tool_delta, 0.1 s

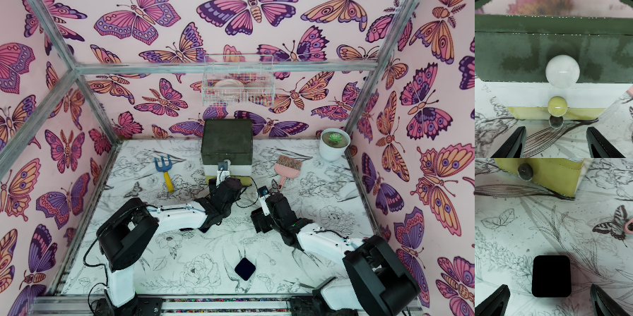R 88 833 419, -31 72 62, 89 0 45, 82. L -52 771 530, 2 41 91, 100 -2 -1, 60. Camera 907, -1 77 64, 100 1 0

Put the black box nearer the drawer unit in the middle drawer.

R500500500500500500501 L491502499499499503499
